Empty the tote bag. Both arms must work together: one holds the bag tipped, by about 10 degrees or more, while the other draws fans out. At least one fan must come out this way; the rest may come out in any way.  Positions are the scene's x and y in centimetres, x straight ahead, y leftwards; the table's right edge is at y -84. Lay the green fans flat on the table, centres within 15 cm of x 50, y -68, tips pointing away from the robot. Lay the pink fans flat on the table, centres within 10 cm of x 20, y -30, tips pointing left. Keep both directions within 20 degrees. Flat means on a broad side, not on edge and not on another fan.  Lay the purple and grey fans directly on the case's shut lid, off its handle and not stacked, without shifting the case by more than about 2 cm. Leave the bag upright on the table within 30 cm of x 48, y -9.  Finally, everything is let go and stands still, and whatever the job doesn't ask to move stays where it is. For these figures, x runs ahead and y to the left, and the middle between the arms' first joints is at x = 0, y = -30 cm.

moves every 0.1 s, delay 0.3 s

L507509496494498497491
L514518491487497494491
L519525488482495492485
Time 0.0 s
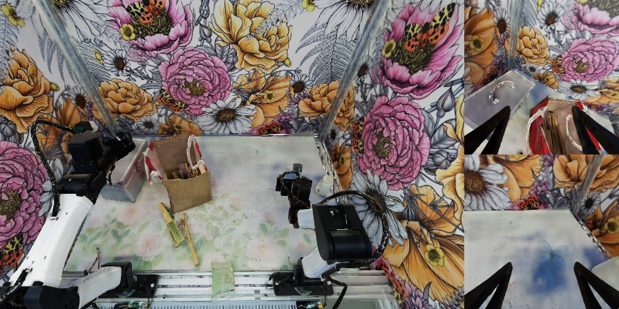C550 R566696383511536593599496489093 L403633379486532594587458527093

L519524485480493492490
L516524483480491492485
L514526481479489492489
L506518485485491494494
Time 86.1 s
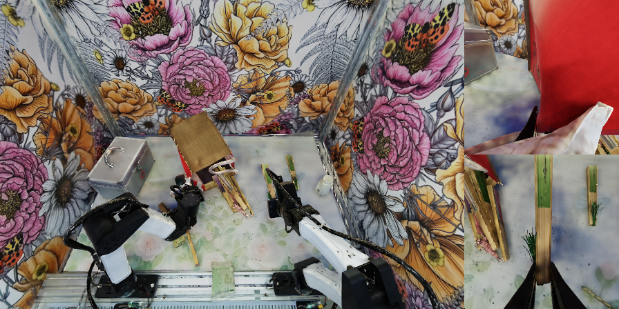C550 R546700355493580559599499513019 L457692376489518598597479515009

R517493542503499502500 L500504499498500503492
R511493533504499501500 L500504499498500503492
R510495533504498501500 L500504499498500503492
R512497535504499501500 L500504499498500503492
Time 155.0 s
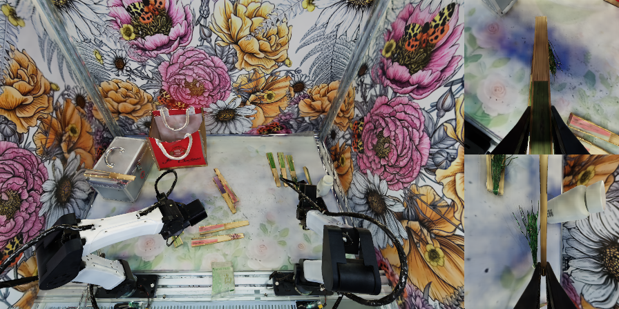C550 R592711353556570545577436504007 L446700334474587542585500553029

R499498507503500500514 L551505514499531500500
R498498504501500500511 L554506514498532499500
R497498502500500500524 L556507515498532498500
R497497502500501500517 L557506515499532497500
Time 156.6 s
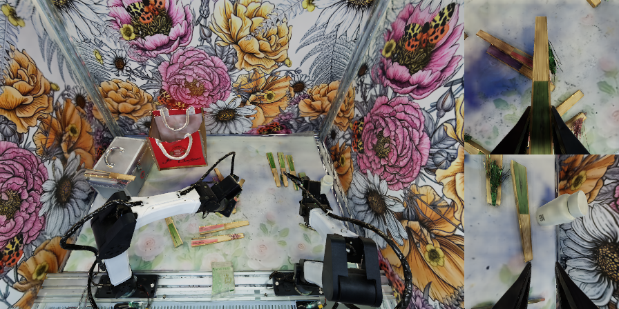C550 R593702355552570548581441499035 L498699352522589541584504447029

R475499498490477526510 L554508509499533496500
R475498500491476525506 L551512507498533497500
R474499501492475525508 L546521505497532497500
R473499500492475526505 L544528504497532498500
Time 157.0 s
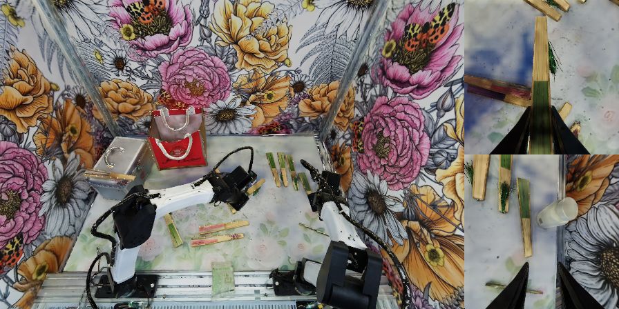C550 R593696355533581548591460506044 L513699358534588533566503425029

R473497500493474526508 L540534502497533498500
R473495500494475526506 L540536501497533498500
R475497499496480520500 L529527497496525497500
R478499497497486515500 L519517493496517497500
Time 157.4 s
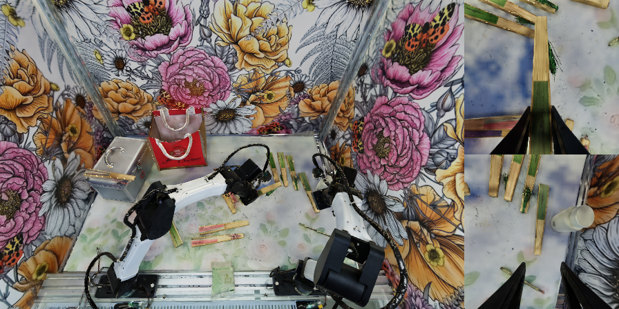C550 R591694356507588546595480524053 L525703363541588522543503410029

R481500496498490510500 L511521490496510496500
R486499499499493508500 L511529493497507495500
R490499501499495507500 L511532495497505495500
R491499501499496506500 L511532495497504495500
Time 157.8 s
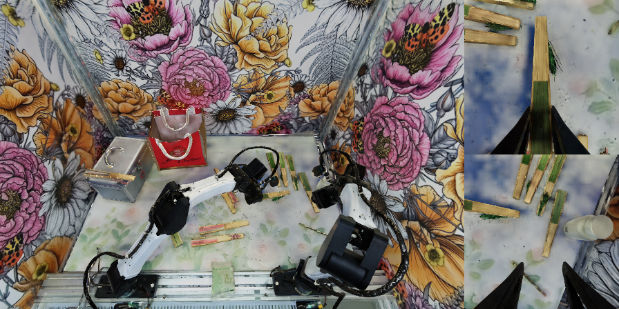C550 R587693356488590542592495538058 L531710364543589512523502403029

R493499501499497505500 L512524497498503495500
R495500500500498503500 L512518497498503494500
R497500500 L512515497498503495514
L511515496497503495511
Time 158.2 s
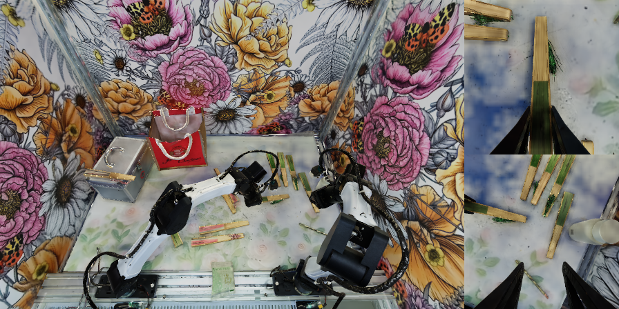C550 R585693356482589541591499542058 L531715363543590511521502402029

L510515496497503495506
L510515495497503495500
L508514496497502497500
L506511497498502498500
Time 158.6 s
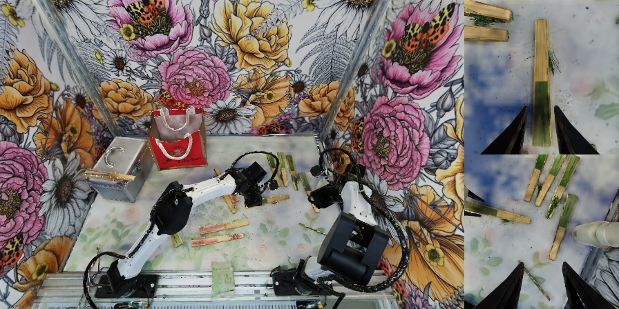C550 R584693356479589541590501543058 L531715363544589511521502402040

L504492498
L503473499
L499459499500498499500
L497446499501497499500
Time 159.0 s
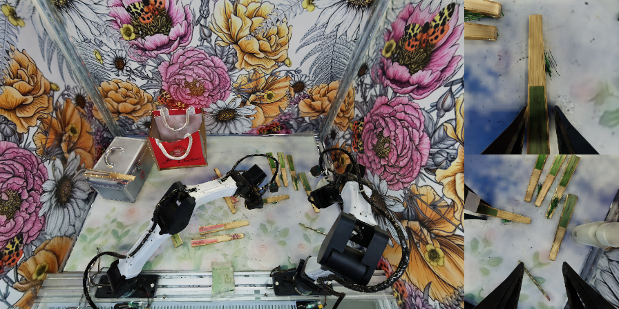C550 R584693356479589541590501543058 L533719362546588508519499402040

L495448498501496499500
L482451492501488499507
L470453488502480499507
R490501502500493500500 L460457485503473499511
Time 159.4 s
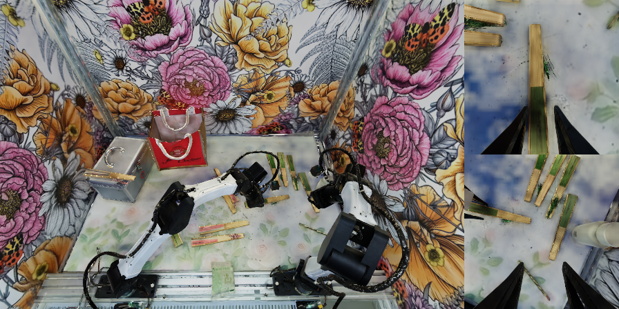C550 R584693356479589541590501543058 L533716362546588507519498402040

R479502504501484501500 L462460490505469497507
R470502505502477502500 L466464492506468496509
R463501506503472503500 L467468492507467496506
R462499507504471503500 L465471493507467496505
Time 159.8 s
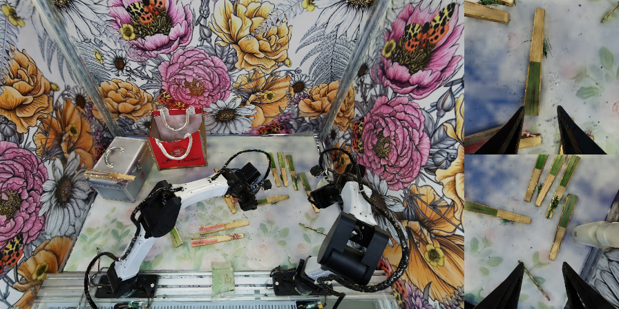C550 R584693356479589541589501545058 L522709357541590511534496406051

R462499507505470504500 L463472493507466496500
R462501507504470504500 L461474494507466496500
R463503506503470505500 L460475493507465496500
R463505505503470505500 L459478492506465497500
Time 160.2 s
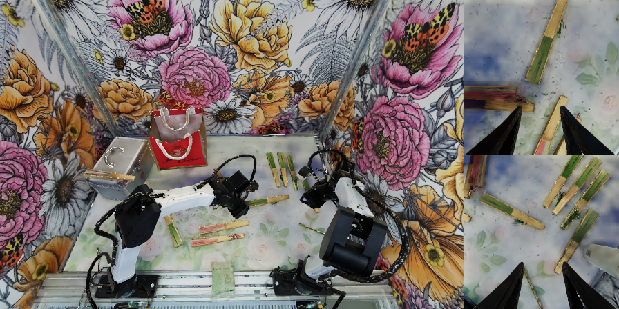C550 R574695358468588535575501566058 L510706351536591523558498419058

R464506504503470506500 L458479492506465497500
R463508502502470506500 L456480492506465498500
R464509502502470506500 L453482490506465499500
R464509502502470506500 L450484488506465500500
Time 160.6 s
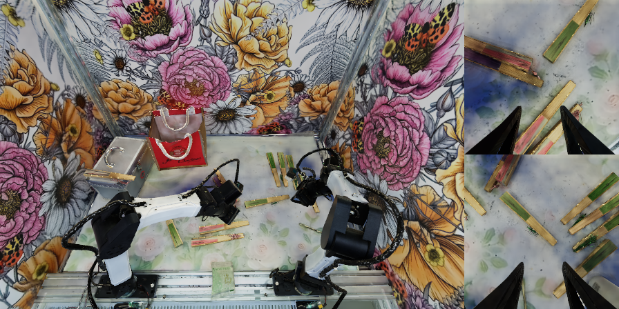C550 R564698361456586526553501585058 L498704346527590533579499439059

R464509501502470506500 L448486486505465501500
R464509500501470507500 L446487486505465501500
R464509499500470507500 L445487486505465502500
R465510498500471507500 L444490486505465502500
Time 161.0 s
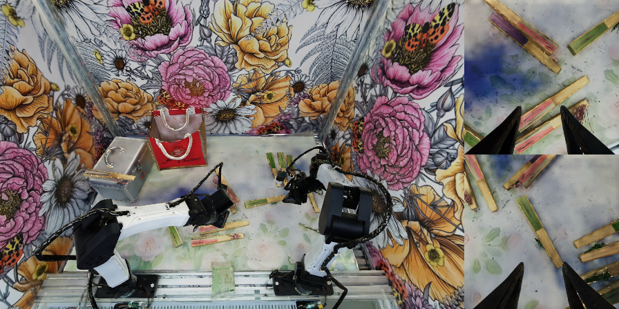C550 R554702363447584513526501596058 L486703341517589541593499464059

R465510496499471507500 L444492485505465503500
R475505493499479505500 L443498485505465503500
R484500491498487504500 L444500484506466503500
R493495490497494503500 L446501485506468503500
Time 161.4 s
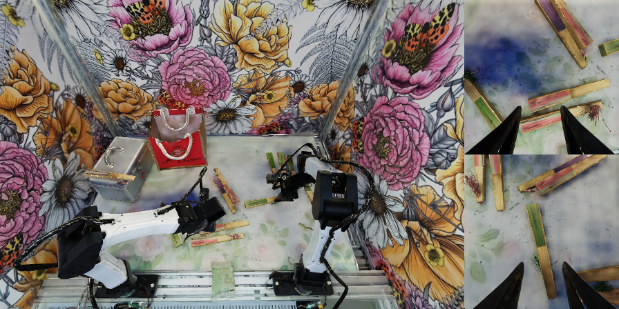C550 R545707366442582498497500600058 L473702336504590544600499493059

R495495491497497503500 L452499487506471504500
R496495492496498503500 L458497491506475504500
R495496492496499503500 L469494495506483504500
R496497493496499502500 L471493495506486504500
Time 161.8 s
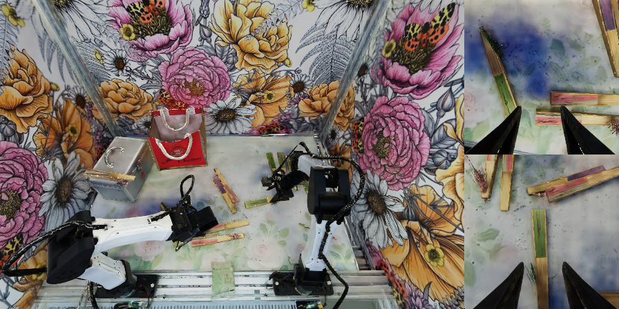C550 R541709366442581492484498599058 L460706331490590543597500523059

R497498495497500501500 L473492496506487504500
R498499497 L473492496506488504500
L474492497506490505500
L475492497506491505500
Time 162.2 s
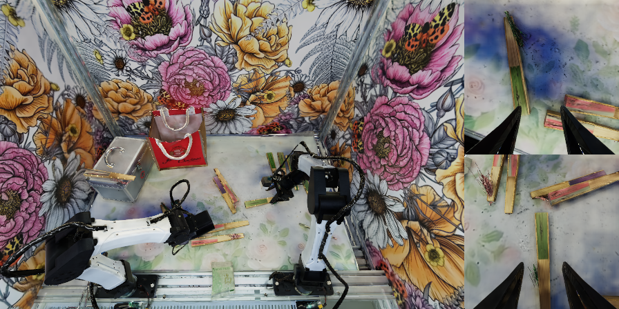C550 R540708365440580490483500598058 L454708328483590540592500539059

L475491498506492505500
L476491498506492505500
L476491498505492506500
L478490499505494506500
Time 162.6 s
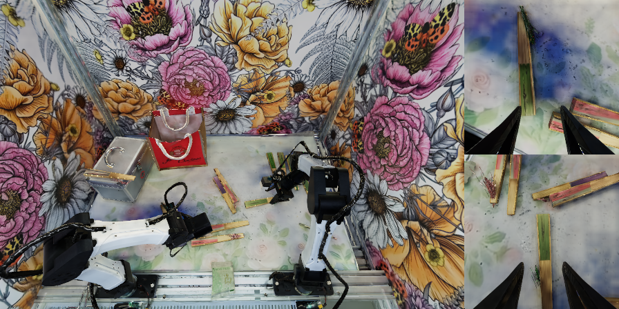C550 R540708364440579488482501598058 L451709327480590539588499547059

L480490500505495506500
L482490500505497506500
L483489501505498506500
L483489501505498506500
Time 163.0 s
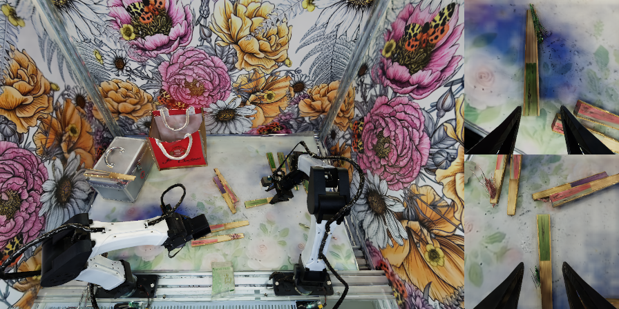C550 R539708364440579488482501598058 L449710326478590538586499551059

L483489502505498506500
L485490501504499506500
L488494501503499505500
L492497500501500504500
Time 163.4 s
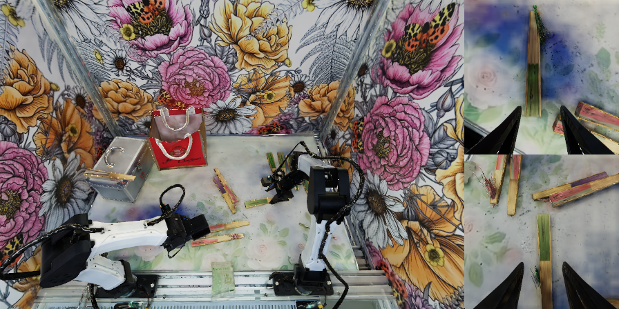C550 R539708364440579488482501598058 L448709326477589539585498553059

L496499500
hold
hold
hold
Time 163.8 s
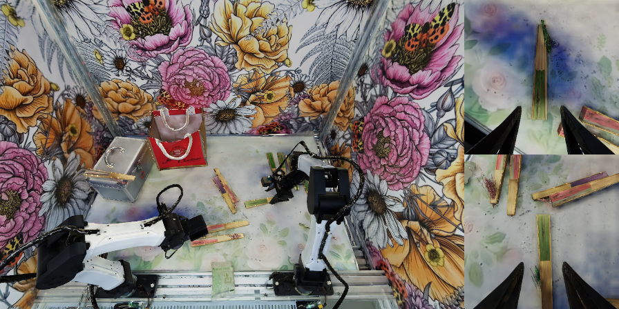C550 R539708364440579488483501598058 L445707326473587541584501554059

hold
hold
hold
L502500500
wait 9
L500503500500501499500
L497506500500503499500
R492509499500499500500 L494513503500503499500
R485516499500498500500 L492519505
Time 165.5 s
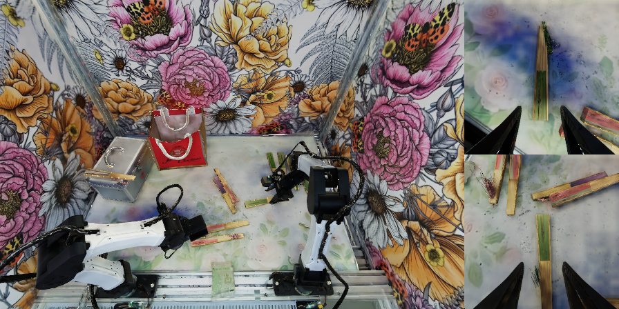C550 R539708364440579489483501598058 L444707326472587542585502553059

R481521498500497500500 L494520508
R485519496 L498516507
R487515496 L498515508
R489510497 L496514509
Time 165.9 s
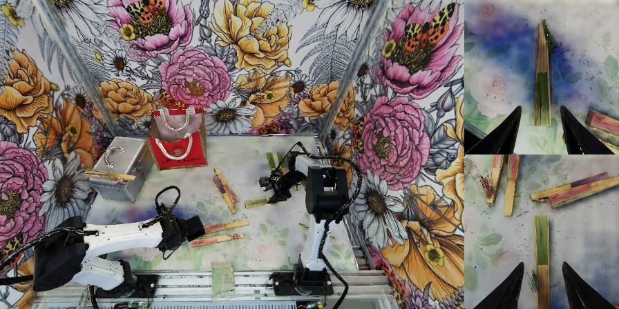C550 R537710365441580488480500598058 L443710327474587542586501551059

R489509496 L494514508
R492509497 L495514505
R496509498 L497515502
R499508498 L498514500
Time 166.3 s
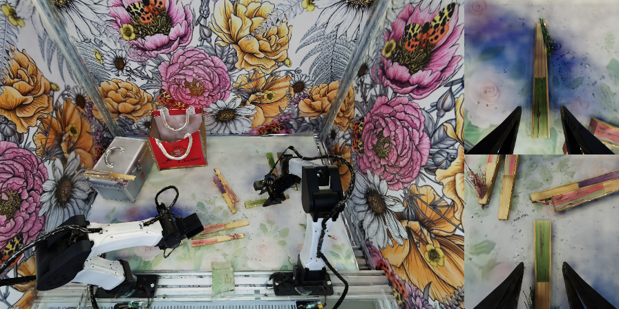C550 R532714364441580487479501598058 L442713330475587543586499551059

R499508497 L498513499
R499508496 L498511499
R499508496 L497511498
R499508496 L497511498
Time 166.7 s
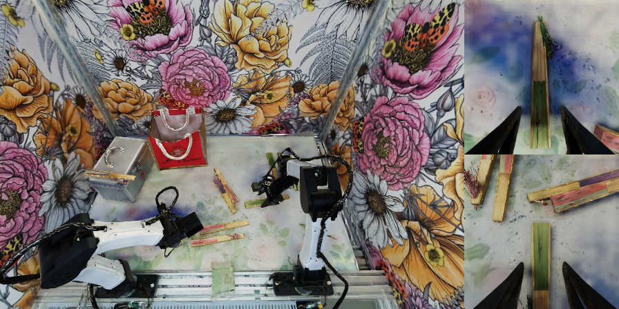C550 R531716364442580488479500598058 L442716331475587543586499550059

R499507495498500502495 L496510498499499502495
R499505495498500502495 L496509498499499502495
R499503495499500502492 L496507498499499502492
R499501496499500502492 L496507498499499502492
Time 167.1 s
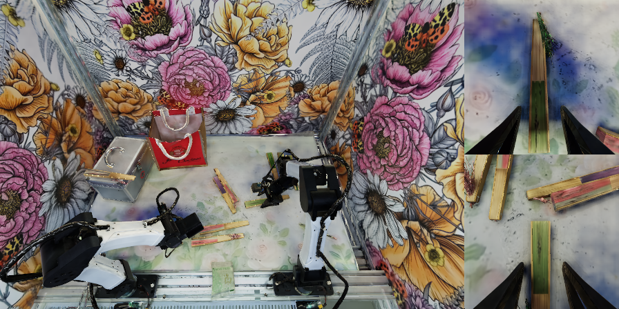C550 R531718364442580488479500598057 L442717331476587544586499550058

R499501496499501502492 L496506498499500502492
R500500496499500501492 L496506498499499502492
R500500497499500501492 L496505498499499501492
R501501497500500500492 L498503499499500501492
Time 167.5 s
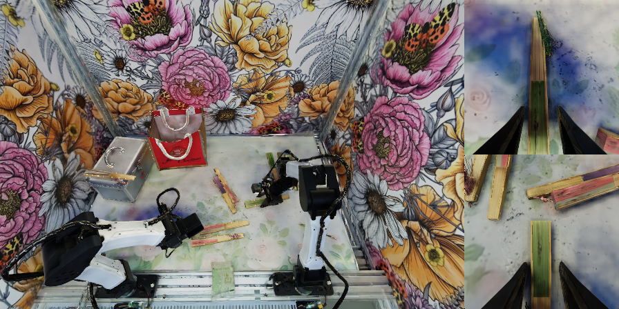C550 R531719364441580487479500598046 L442718331476587544586499550048

R501500498500500499492 L499501499500500500492
R501500498500500499492 L500500500500500500492
R503501499500500498492 L500500500500500500492
R503500499500500498492 L500500500500500500492
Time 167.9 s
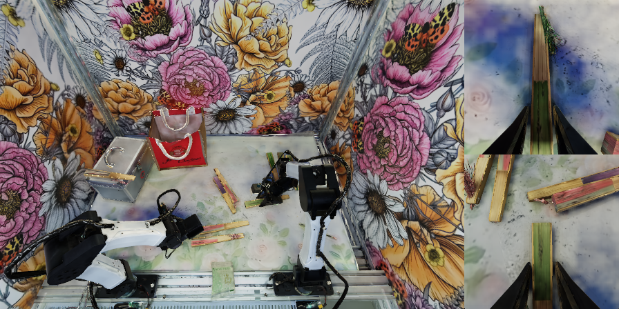C550 R530719363439578487480500598035 L441719330474587543586501550036

R503500500500500498492 L500500500500500500492
R503501499500500498495 L500500500500500500495
R503500500500500498495 L500500500500500500495
R503501499500500498506 L500500500500500500506
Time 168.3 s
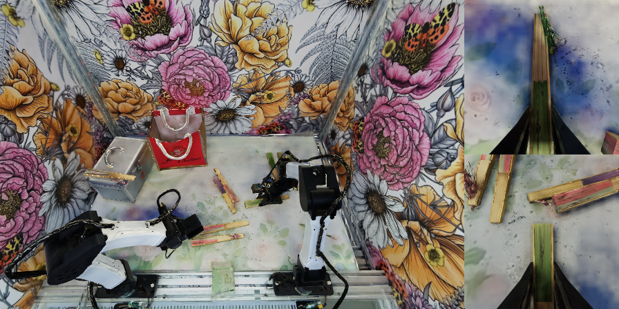C550 R530719363439578487480501598028 L441719330474587543586501550029

R502500499
R502501499
R502500500
hold
R501482501 L500482501
R501464501 L500464501
R504454513500505500500 L510452505500505500500
R505448526502510502500 L520447509500510499500
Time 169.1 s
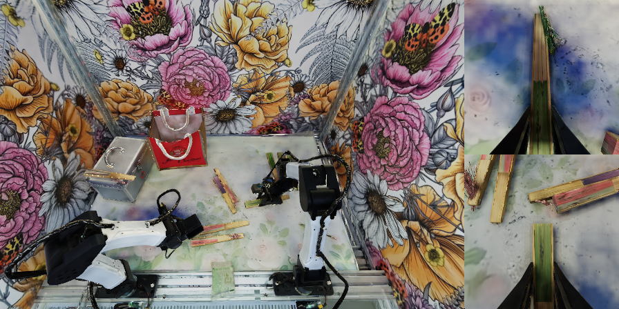C550 R530719363439578487480501598028 L441719330474587543586501550029

R507460537502516504500 L525460509499517501500
R512473541500520504500 L528473508498521503500
R509483534499518505500 L524483505498520503500
R508488538499519505500 L530488507498521502500
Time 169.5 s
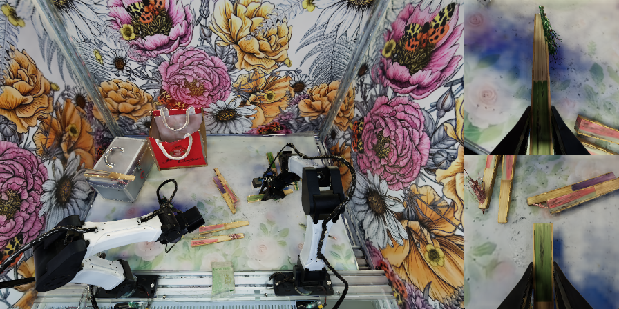C550 R533710367443581490483501599028 L446707333478586545588498547029

R508493541499520505500 L535491510499523501500
R507496540499518505500 L534492510499520500500
R509495546501520505500 L540492513501522498500
R511493549502521505500 L545491514501523497500
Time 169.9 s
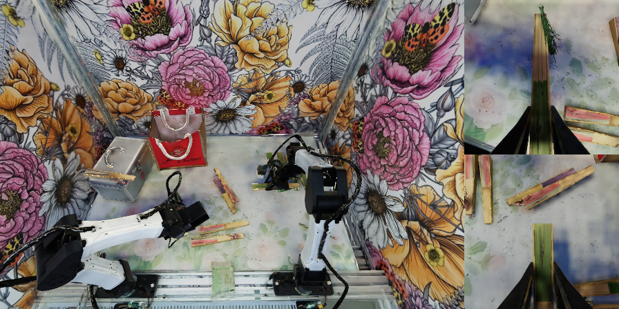C550 R538704376443582500501501600028 L452703335483587547595502531029

R508493545503518505500 L541492513501521497500
R511493548503519505500 L545491514501522497500
R512494550503521505500 L547491515502523496500
R510495546503518505500 L543491514502521496500
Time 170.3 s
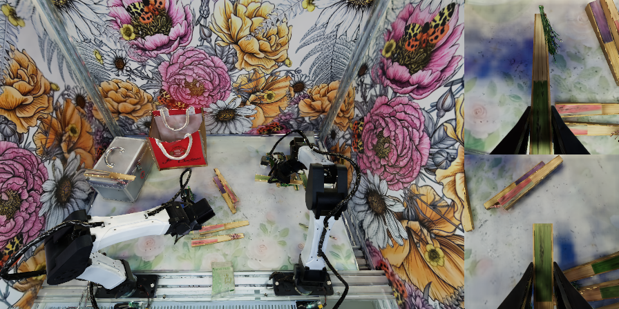C550 R543704386444582510520502598028 L460703338490588547599504512029

R513495548504519505500 L545491514502522496500
R515495550504520505500 L548490515502523496500
R513495546505518505500 L545490514502521495500
R516495549505519505500 L546489515502522495500
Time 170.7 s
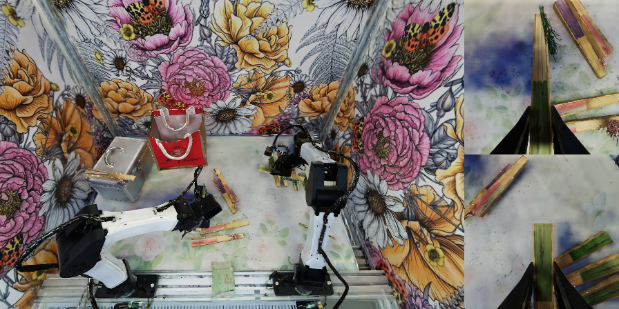C550 R547703396447583520538502592028 L469704341499588547600505494029

R517496550505520505500 L547489515502523495500
R515495548505517505500 L544489514502521495500
R517496549505518504500 L546489515502522495500
R518495550505520504500 L547489516502523495500
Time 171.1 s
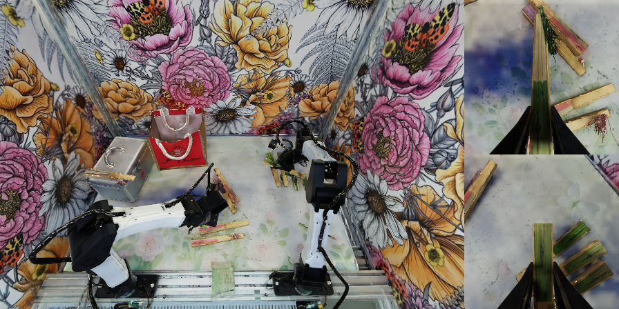C550 R553704406452583529555503583028 L479704344508589545597505475029

R515495546506517504500 L543488515502520494500
R517495547506519504500 L545488516502521494500
R520496549506520504500 L546488516502523494500
R518495546506517504500 L543488515502520494500
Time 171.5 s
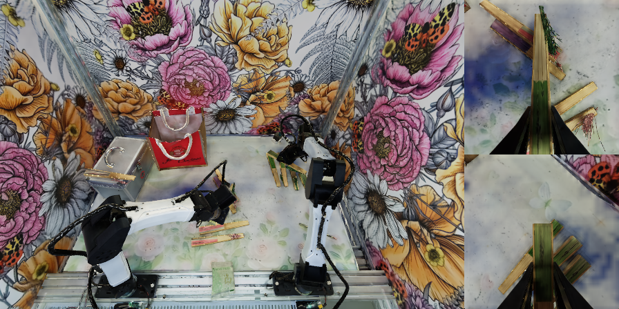C550 R559704417459583537570502572028 L490704347516590542590504456029

R524497542506519503500 L545488516502523494500
R529500537506520503500 L549488516502525495500
R523499530506516503500 L541488514502521495500
R528501527507516503500 L542489513502522495500
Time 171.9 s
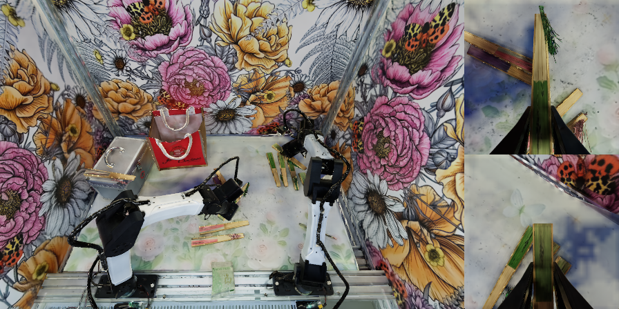C550 R565704427468583544582501558028 L500705351525590537581502441029

R532502524507517503500 L542491511501524496500
R524500523508513503500 L537490511501520496500
R528503522508514503500 L538493511501522496500
R531506521507515502500 L539496509500525497500
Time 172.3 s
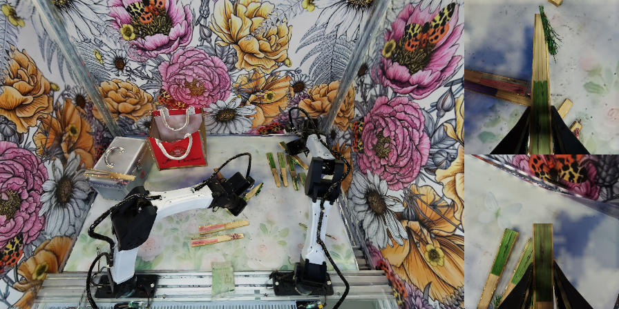C550 R574706431477584548591501542028 L510704354533589531568501426029

R537510521507518502500 L545503512500528496500
R542514521506520502500 L545510512500529496500
R544513521507521502500 L540517508500530497500
R545510522507521502500 L539519507500530497500
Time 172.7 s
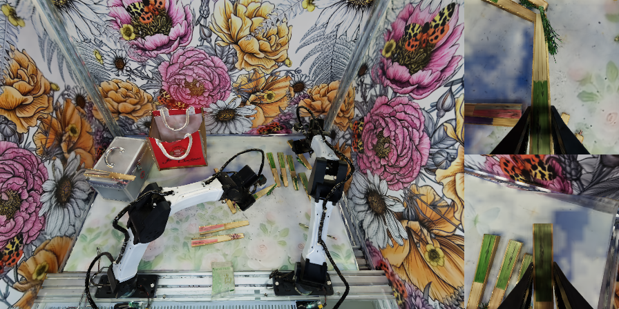C550 R583706433486584553596500527028 L521705359539589524552501415029

R530501523509514501500 L528510502500523497500
R517493524510508501500 L517500499500516496500
R505502522510503501500 L508503496499509496500
R501514522510500501500 L509511499500506495500
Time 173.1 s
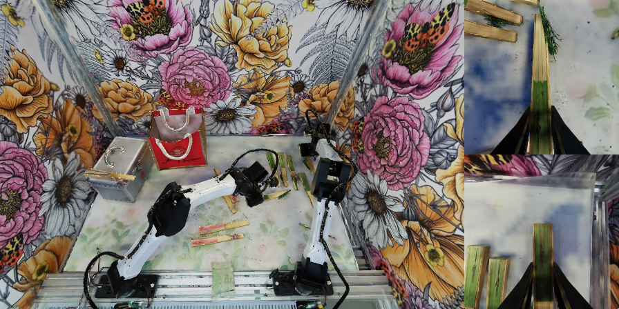C550 R597713432498585552600500505028 L533713363543589513529500404029

R499518521510499501500 L509514501500504495500
R497522518508499502500 L508516501500504495500
R497515517507498502500 L510509502500503495500
R497505518508498502500 L508507501500503496500
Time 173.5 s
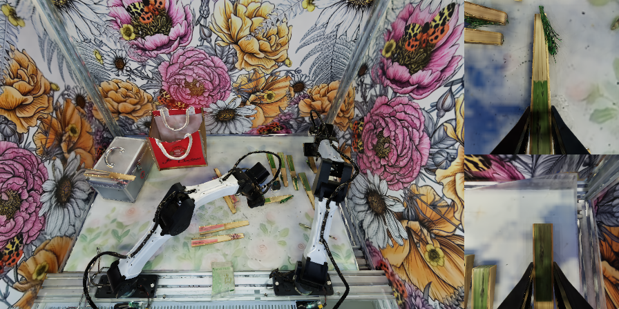C550 R601714434502584554600498499028 L533716362543590509522499402029

R497503516507498502514 L507505500500503497514
R496503516507498502511 L506504500500502497511
R496503516507498502506 L506504500499502497506
R496503515507498502500 L506503500499502497500
